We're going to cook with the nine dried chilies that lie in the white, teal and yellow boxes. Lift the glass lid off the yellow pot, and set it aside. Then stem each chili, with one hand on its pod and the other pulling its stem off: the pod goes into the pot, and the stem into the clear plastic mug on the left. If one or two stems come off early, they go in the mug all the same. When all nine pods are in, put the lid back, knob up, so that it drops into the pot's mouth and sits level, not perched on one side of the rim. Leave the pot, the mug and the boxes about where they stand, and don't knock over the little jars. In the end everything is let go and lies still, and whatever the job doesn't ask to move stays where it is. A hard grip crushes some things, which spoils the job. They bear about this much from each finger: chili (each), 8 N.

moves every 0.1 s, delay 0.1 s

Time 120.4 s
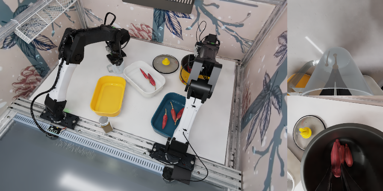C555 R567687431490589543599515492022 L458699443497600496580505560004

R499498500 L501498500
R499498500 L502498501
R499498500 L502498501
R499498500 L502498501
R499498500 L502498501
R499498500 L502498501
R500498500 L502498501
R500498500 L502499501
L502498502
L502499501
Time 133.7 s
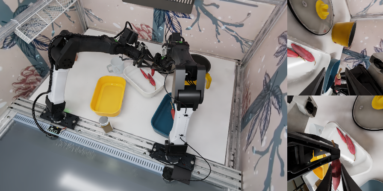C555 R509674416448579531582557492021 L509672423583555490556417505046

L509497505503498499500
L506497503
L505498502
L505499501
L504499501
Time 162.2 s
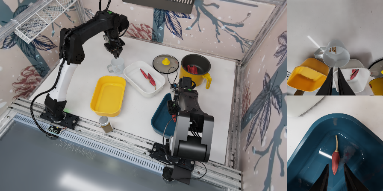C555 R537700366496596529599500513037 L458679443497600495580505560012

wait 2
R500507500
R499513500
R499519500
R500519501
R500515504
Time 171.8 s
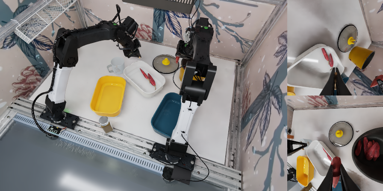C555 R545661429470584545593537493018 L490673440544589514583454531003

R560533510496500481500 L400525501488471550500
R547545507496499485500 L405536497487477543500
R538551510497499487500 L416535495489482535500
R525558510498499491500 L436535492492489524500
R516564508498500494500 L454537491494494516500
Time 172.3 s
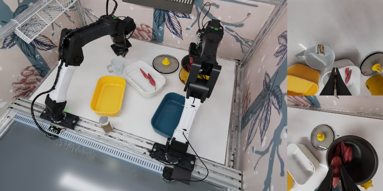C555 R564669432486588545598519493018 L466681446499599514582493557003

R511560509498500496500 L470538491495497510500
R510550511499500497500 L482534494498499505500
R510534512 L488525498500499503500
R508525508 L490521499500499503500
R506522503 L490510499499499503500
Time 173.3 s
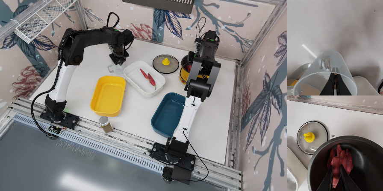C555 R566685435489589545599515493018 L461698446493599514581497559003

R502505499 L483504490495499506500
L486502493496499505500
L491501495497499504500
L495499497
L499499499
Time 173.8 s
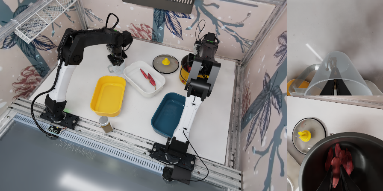C555 R567688434490590543599515492018 L457699444488599510580503560003

hold
L502499501
L503499502
L503499502
L503499502
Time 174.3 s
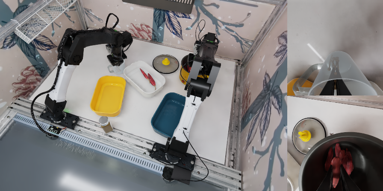C555 R567688434490590543599515492018 L457699443487599509580505560003

L502499501
hold
hold
hold
R500499501500500500512 L501500500500500499509
R500499500500500500512 L501500500500500499509
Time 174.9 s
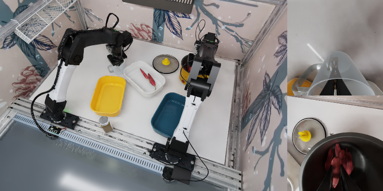C555 R567687435490589543599515492020 L457699444487599510580505560005

R500500500500500500508 L501500500500500499506
hold
R499502499
hold
R499486499 L501489500
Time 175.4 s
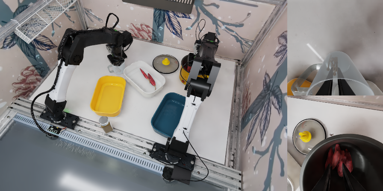C555 R567687435490589544599515492029 L457699444487599510580504560012

R499470499 L500479500
R493455499500498500500 L501464500
R486448496499497499500 L499454498
R463464488495491498500 L489451498
R443479483492486496500 L478452497497500502500
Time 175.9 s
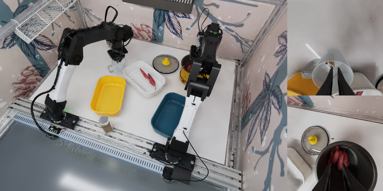C555 R567673437491588547599514493029 L459689446489599513580501560012

R421493479491481494500 L457459502497501502500
R414493477493478492500 L441461508497501502500
R416495476496478490494 L452469505
R422498479499478489494 L472478499499503500500
R426506482500479488500 L492489492499505501500
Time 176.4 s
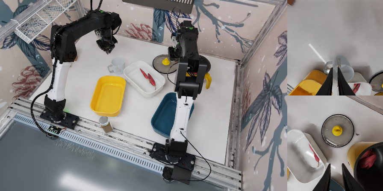C555 R534675431486594532598508519026 L444677452488599511576502564012

R428511486502479488500 L501494489498506501500
R428513488503479488500 L501493491499505500500
R428512489503478489500 L499493493499503500500
R454503495504485492500 L499493494
R481501499503493495500 L500492496
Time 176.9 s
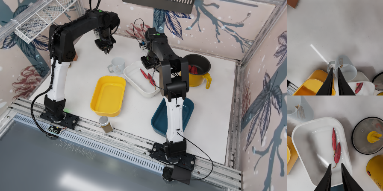C555 R504682425489596526589498545024 L443677450487599510579504562012

R502501502502499497500 L500494498
R510501504502501497500 L500497499
R506501502
R503502500
R502502499
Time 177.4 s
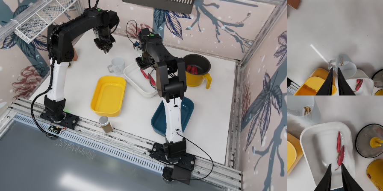C555 R497682424490595528586494551024 L443675449488599510579504561012

R501502498
hold
hold
R500498499
R500498499
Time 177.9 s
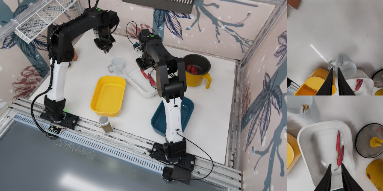C555 R498683424491596528586493551024 L443675449488599510579504561012

R500497500
R500497500
R500496500
R500497500
R500497500
R500497500
R500497500
R500497500
R500497500
R500497500
R500497500
R500497500
R500497500
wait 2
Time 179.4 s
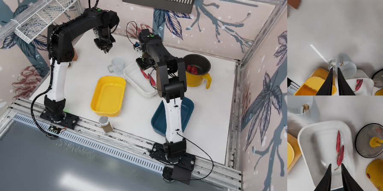C555 R498683424491596528586493551024 L443675449488599510579504561012

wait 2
R497507522501504497500
R495513544503507494500
R494531547503508494500
R498557531498507494500
R500566506494505495500
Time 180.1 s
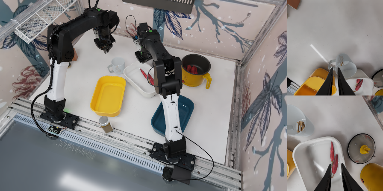C555 R497682436495593536588487547024 L443675449488599510579504561012

R498559502496503497500
R497542502498502499500
R496529505
R496522505
R497522502
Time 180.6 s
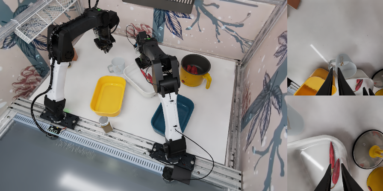C555 R498693437498594533588486545024 L443675449488599510579504561012

R497523500497502499500
R498522498496501499500
R498516497497501499500
R500506498
hold
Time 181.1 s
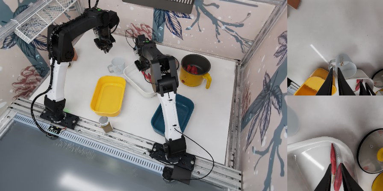C555 R497699437499595531589486544024 L443675449488599510579504561012

R500496502
R500496501
R500497501
R500497501
R500497501
R500497501
R500497501
R500497501
R500497501
R500497501
R500497501
R500497501
R500497501
R500497501
R500497501
R500497501
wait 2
R499507498
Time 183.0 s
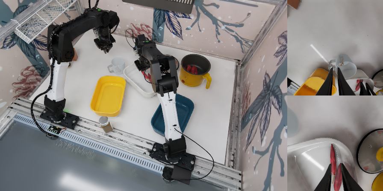C555 R497699438499595532589486544024 L443675449488599510579504561012

R498513497
R498520497
R498526496
R498525497
R498523499
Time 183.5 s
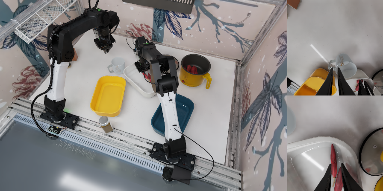C555 R497702437499595532589486544024 L443675449488599510579504561012

R498519499
R498517498
R499517496
R499517495
R499517495497500499500
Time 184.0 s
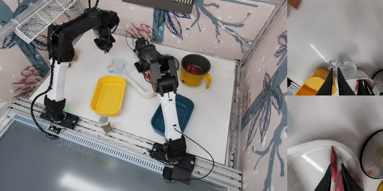C555 R497703438499594534589486543024 L443675449488599510579504561012

R499517494497500499500
R499515495497500499500
R500513496
R501507498
R501502500
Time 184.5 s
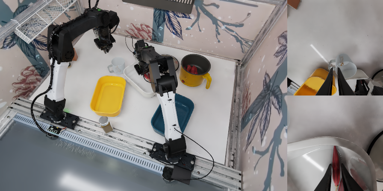C555 R496707437499595531589486544024 L443675449488599510579504561012

hold
hold
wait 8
R500499500500500500488
R500499500500500500488
R500498500500500500494
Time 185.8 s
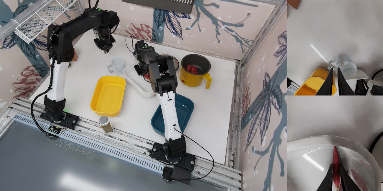C555 R496708437499595531589486544016 L443675449488599510579504561012

hold
hold
hold
hold
hold
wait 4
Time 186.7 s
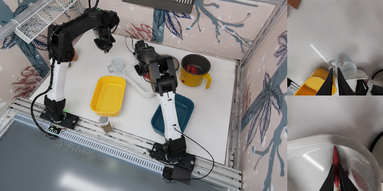C555 R496708437500595531589486544013 L443675449488599510579504561012

hold
R500499501501500501505
R500499501501500501505
hold
hold
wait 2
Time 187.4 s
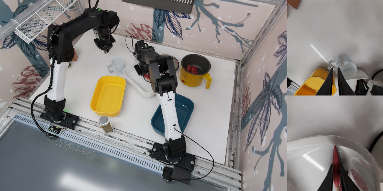C555 R496707437500595531589486544017 L443675449488599510579504561012

R499500500500500500493
R499500499500500500493
R500500499500500500495
hold
hold
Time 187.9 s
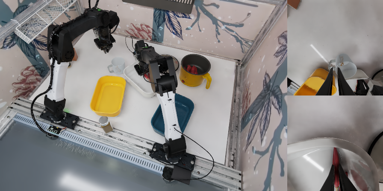C555 R496707437499595532589486544011 L443675449488599510579504561012

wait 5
R500487499
R500475499
R500455499 L517486488504505491500
R500437502 L534471476509509481500
R503429502500503505500 L550462463513513473535
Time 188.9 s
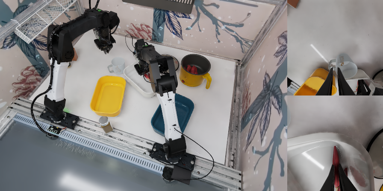C555 R497703436500595530589486544011 L444676447489599509580503560012

R506432497498507509500 L562450461518515465535
R513449488491514519500 L567457461520515462518
R521465481486521528500 L570471462519514462500
R526475479484526536500 L573482461518514462500
R524475479487528542500 L576482463518513460500
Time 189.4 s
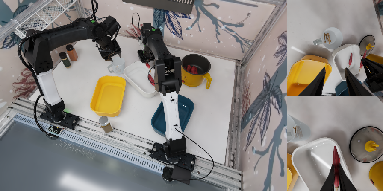C555 R502683437487595528595504530011 L462668426525594522586468540046

R517473481492528546500 L577476464519513458500
R511470484496528548500 L578468465520512456500
R500473496501520536500 L577464470519511457500
R492477506504510524500 L574462474518510459500
R487483511506503513500 L565465489514507465500
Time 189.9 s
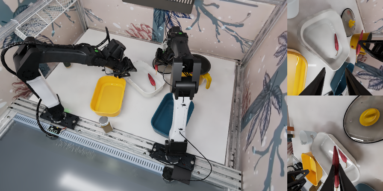C555 R515678428457586527588546492011 L482672406557578526576438519046

R485489507504499508500 L557472500511504472500
R489493504503498505500 L539479507508501480500
R492492503503498504500 L523480507505500486500
R495493502502498503500 L513474507505499488500
R497495502 L509474506504499489500
